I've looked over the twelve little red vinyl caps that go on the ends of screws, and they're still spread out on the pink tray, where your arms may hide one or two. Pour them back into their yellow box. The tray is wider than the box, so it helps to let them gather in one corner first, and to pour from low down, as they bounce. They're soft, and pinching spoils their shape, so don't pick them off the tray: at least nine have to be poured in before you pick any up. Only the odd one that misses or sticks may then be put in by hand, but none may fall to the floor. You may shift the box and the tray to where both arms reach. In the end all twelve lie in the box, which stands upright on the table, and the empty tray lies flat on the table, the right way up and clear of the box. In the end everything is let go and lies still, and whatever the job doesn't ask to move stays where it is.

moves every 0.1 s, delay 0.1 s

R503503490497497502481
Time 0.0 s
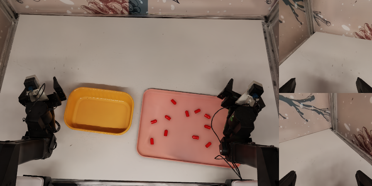C568 R592703338539517591591511459088 L412705343470522593595499531088

R505507480494494505481
R509512467490490508472
R508518461487487511482
R505529459482483513475
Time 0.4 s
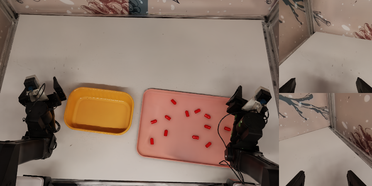C568 R596701331536520591591513461057 L412705343470522593595499531088

R499540459479480515484
R492549462476477517479
R486553464475475518487
R479550471477474518493
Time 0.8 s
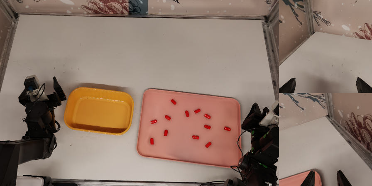C568 R603707318525535590592519466028 L412705343470522593595499531088

R477539478481474517500
R477527489487476514500
R478521494490479512500
R483511497495485507500
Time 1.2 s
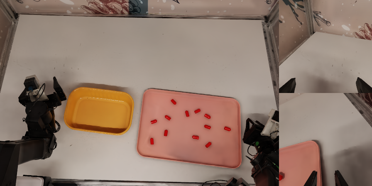C568 R600722311501557582592531478025 L412705343470522593595499531088

R489500500500490503500
R494495502502493500500
R497494503502495500500
R499494503502497500500
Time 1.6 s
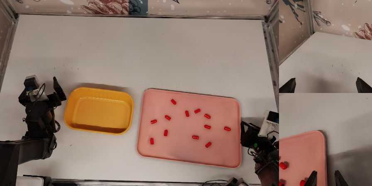C568 R597724310491559580593534485025 L412705343470522593595499531088

R500494503
R500496502
R499498501
hold
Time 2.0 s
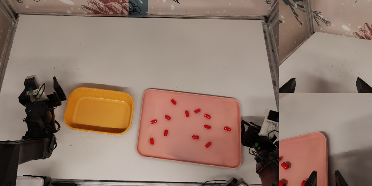C568 R597723310490558581593534487025 L412705343470522593595499531088

hold
hold
hold
R500503502
R501505503
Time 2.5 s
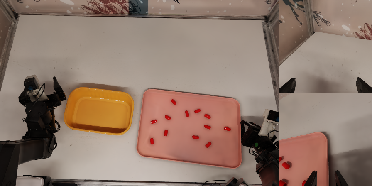C568 R596723310489558581593535488025 L412705343470522593595499531088

R501504503
R502504504500500499500
R502504506
R501504505
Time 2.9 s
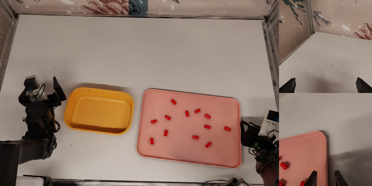C568 R597725311488559580592536487025 L412705343470522593595499531088

R502503506
R503503506
R502507505
R500508504
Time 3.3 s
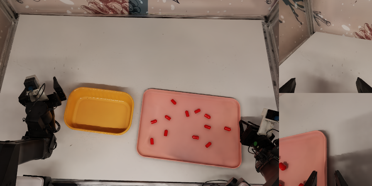C568 R596726312487559580593536489025 L412705343470522593595499531088

R500507502
R498509500
R498511498
R497511498
